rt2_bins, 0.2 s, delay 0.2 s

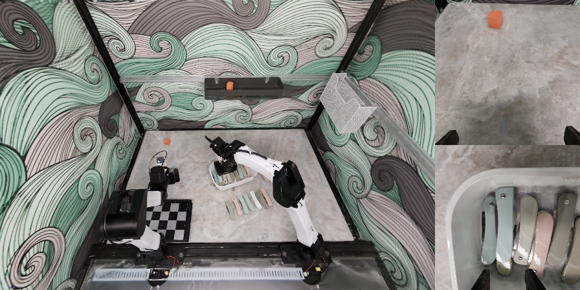R 357 36 82, 16 16 -97, 33 -94 -10, 32. L 379 332 63, 85 9 -52, 11 -99 1, 93. Camera -125 58 876, 64 0 -76, -1 -100 -1

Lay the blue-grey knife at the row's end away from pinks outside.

0 131 129 112 128 128 128 167 128 128 128 128 128 128 0
